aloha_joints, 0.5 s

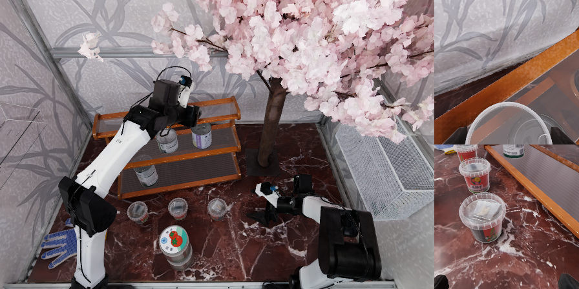R joints -7 89 35 -16 -66 -68, 274 -182 88, 25 89 -38, 96 -27 -1, 92. L joints -29 119 128 -43 -3 -3, 517 33 307, 75 -35 -57, -42 -91 1, 65. Camera -112 -58 887, 63 0 -77, -1 -100 0
[-0.499, 2.084, 2.235, -0.747, -0.061, -0.048, 0.69, -0.116, 1.550, 0.610, -0.282, -1.158, -1.181, 0.99]

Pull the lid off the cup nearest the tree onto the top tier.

[-0.498, 2.080, 2.235, -0.752, -0.067, -0.049, 0.63, -0.116, 1.550, 0.609, -0.282, -1.158, -1.181, 1.00]
